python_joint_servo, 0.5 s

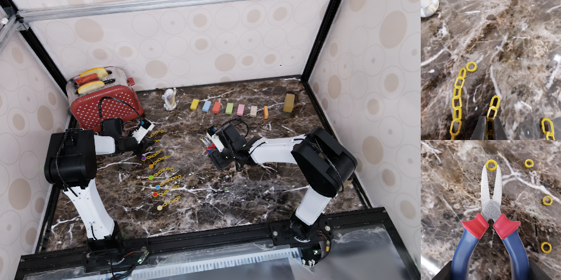R joints 40 95 46 -5 3 4, 313 -66 41, 49 33 -80, 55 -83 0, 65. L joints 1 114 55 3 39 42, 425 208 13, 46 -62 -64, -81 -59 -1, 8. Camera -178 -2 859, 57 -4 -82, -11 -99 -2
right.servo_j([0.691, 1.658, 0.808, -0.083, 0.051, 0.071])
right.gripper.move(0.065)
left.servo_j([0.018, 1.986, 0.965, 0.060, 0.679, 0.741])
left.gripper.move(0.008)

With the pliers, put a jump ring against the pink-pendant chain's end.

right.servo_j([0.705, 1.723, 0.920, -0.124, 0.026, 0.029])
right.gripper.move(0.024)
left.gripper.move(0.005)
